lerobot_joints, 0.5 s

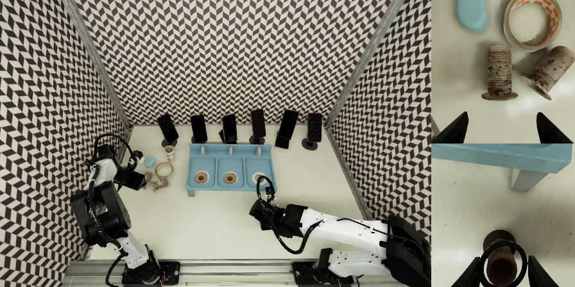R joints 59 73 39 -41 27 50, 186 -137 67, 49 -3 -87, 7 -99 8, 47. L joints 26 97 68 -49 17 46, 331 416 86, 30 -17 -94, -37 -93 5, 73. Camera -117 67 892, 63 1 -78, 0 -100 -1
{"right_j1.pos": 59.0, "right_j2.pos": 73.4, "right_j3.pos": 39.3, "right_j4.pos": -41.0, "right_j5.pos": 26.7, "right_j6.pos": 50.0, "right_grip.pos": 50, "left_j1.pos": 26.3, "left_j2.pos": 96.8, "left_j3.pos": 68.2, "left_j4.pos": -49.0, "left_j5.pos": 16.5, "left_j6.pos": 46.0, "left_grip.pos": 77}

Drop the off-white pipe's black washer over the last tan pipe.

{"right_j1.pos": 59.0, "right_j2.pos": 73.3, "right_j3.pos": 39.3, "right_j4.pos": -41.0, "right_j5.pos": 26.7, "right_j6.pos": 50.0, "right_grip.pos": 35, "left_j1.pos": 26.6, "left_j2.pos": 94.8, "left_j3.pos": 69.8, "left_j4.pos": -50.3, "left_j5.pos": 17.0, "left_j6.pos": 46.3, "left_grip.pos": 78}
